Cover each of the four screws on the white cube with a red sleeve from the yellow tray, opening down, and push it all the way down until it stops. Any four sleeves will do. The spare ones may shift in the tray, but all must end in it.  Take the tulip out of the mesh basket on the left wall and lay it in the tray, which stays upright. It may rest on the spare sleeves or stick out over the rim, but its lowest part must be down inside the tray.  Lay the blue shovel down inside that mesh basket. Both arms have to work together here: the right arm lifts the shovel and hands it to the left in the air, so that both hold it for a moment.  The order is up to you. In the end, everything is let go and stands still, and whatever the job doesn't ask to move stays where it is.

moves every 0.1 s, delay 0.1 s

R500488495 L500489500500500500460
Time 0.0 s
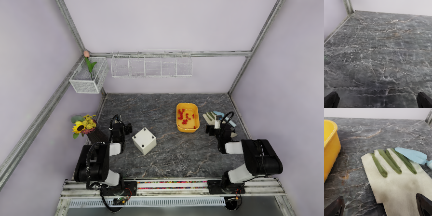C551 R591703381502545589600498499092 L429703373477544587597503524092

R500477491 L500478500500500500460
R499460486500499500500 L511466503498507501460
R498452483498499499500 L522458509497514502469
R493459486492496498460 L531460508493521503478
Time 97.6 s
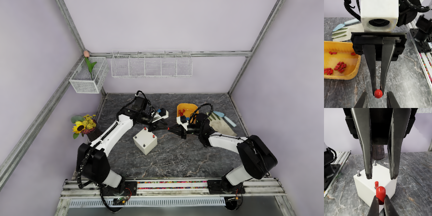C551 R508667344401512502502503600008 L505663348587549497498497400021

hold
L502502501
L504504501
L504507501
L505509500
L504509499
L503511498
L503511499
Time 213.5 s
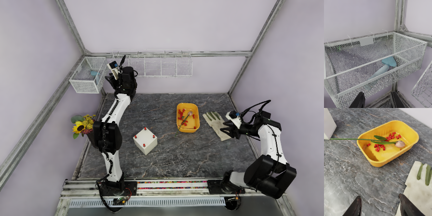C551 R586668351435560547560503580049 L421627412414504550551505586030

L510483485
L510482485503500499500
L510481485503501499500
L509480485504501499500
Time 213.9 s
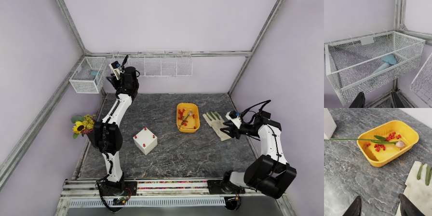C551 R586668351435560547560503580049 L424627410414504550550507586030

L506479486505501499500
L504480487505501498500
L503482488505501499500
L503483489504501499500
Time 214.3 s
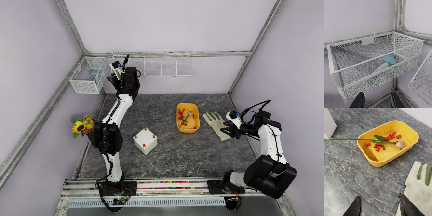C551 R586668351435560547560503580049 L425626410414504550550507586030

L503483490504501499500
L503483490504501499500
L503485491504501499500
L502490494
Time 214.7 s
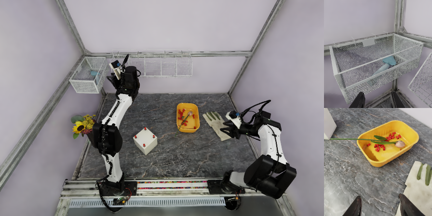C551 R586668351435560547560503580049 L425623408414503551551504586030

L501498498
L500504502
L500505503
L500505503
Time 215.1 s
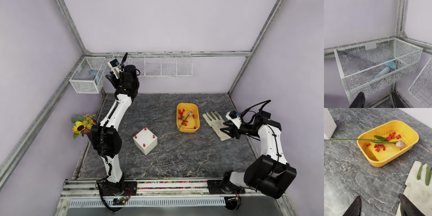C551 R586668351435560547560503580049 L425621406414503551551502586030

L500505503
L500505503
L500505503
L500505503
L500505503
L501505503
L500505503
L500505502
L500504502
L501503502
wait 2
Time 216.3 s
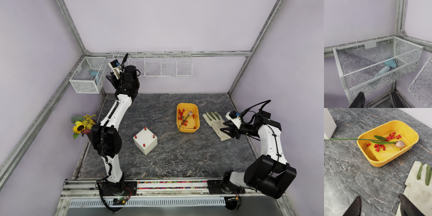C551 R586668351435560547560503580049 L425622407414503551551503586030

hold
hold
hold
hold
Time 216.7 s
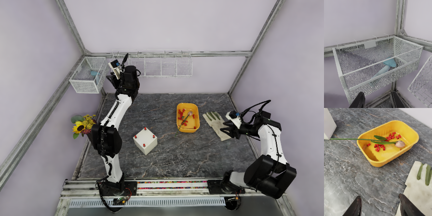C551 R586668351435560547560503580049 L425622407414503551551503586030

hold
hold
hold
hold
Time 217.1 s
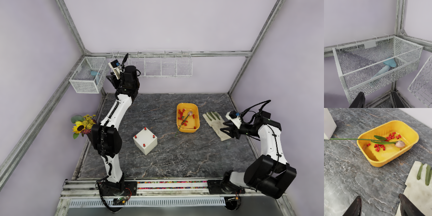C551 R586668351435560547560503580049 L425622407414503551551503586030

hold
hold
hold
hold
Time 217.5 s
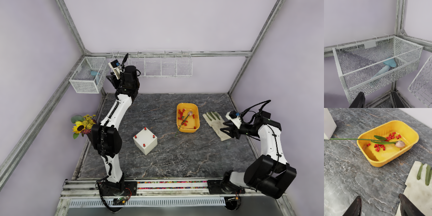C551 R586668351435560547560503580049 L425622407414503551551503586030

done
